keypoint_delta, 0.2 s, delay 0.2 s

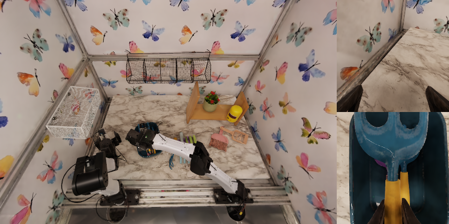R -128 800 384, -10 88 46, 96 -3 27, 22. L -381 801 430, -44 30 85, 88 -2 47, 93. Camera 902, 0 79 62, 100 0 0

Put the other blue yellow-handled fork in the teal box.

R497527509521509483478511472 L500500500500499500500500500
